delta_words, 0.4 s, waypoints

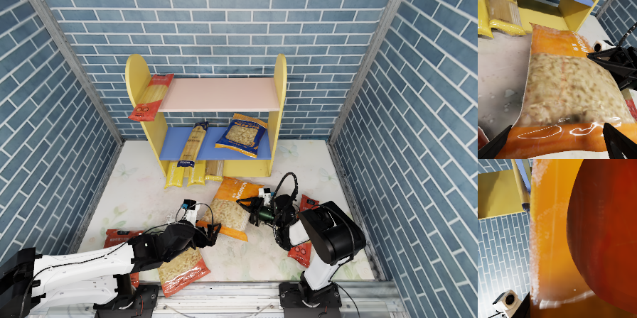R 7 766 408, -89 16 42, 9 98 -19, 39. L -106 740 319, 51 55 66, 86 -42 -31, 91. Camera 881, 0 77 64, 100 0 0

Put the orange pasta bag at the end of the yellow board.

R right 15 up 10 away 27 tipaway 4 cw 10 tipleft 2 close 39 L right 14 up 13 near 8 tipnear 9 ccw 23 tipright 47 open 2
